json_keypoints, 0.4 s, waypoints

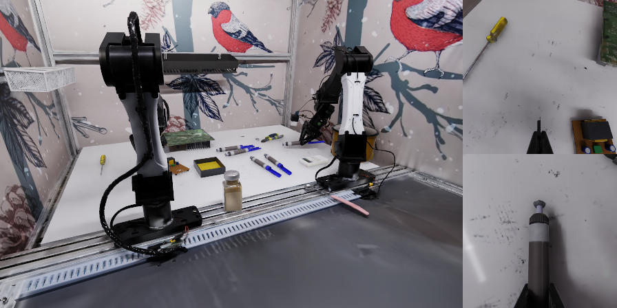R 333 -385 34, 25 45 -86, 90 -43 4, 18. L 333 300 95, 75 18 -64, 30 -95 9, 3. Camera -511 336 390, 85 -37 -37, -40 -92 0
{"right": {"points": [302.3, -438.6, 136.5, 315.9, -376.5, 33.0, 350.0, -392.9, 34.5]}, "left": {"points": [243.3, 278.6, 171.5, 336.4, 288.8, 95.6, 329.6, 310.4, 93.6]}}

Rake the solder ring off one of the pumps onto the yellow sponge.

{"right": {"points": [307.5, -439.1, 145.8, 334.2, -380.2, 44.2, 352.1, -388.9, 45.8]}, "left": {"points": [243.3, 278.6, 171.5, 336.0, 290.0, 95.5, 330.0, 309.0, 93.7]}}
